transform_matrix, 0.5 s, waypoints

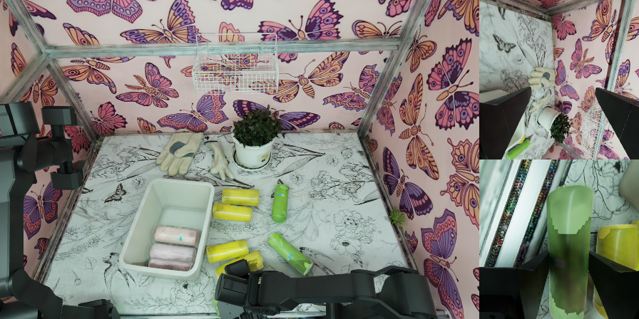R 75 -43 29, 21 30 -93, 89 33 31, 42. L 357 340 375, 78 -2 -62, 62 -3 78, 86. Camera -121 -52 883, 63 0 -77, -2 -100 -1
right matrix: -0.400 0.892 0.211 0.075 0.896 0.331 0.296 -0.043 0.195 0.308 -0.931 0.029; gripper: 0.042
left matrix: 0.031 0.620 0.784 0.357 0.999 -0.029 -0.017 0.340 0.013 0.784 -0.621 0.375; gripper: 0.086

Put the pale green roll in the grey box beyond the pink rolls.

right matrix: -0.388 0.897 0.213 0.067 0.900 0.318 0.299 -0.048 0.200 0.308 -0.930 0.062; gripper: 0.032
left matrix: 0.032 0.620 0.784 0.357 0.999 -0.030 -0.017 0.340 0.013 0.784 -0.621 0.375
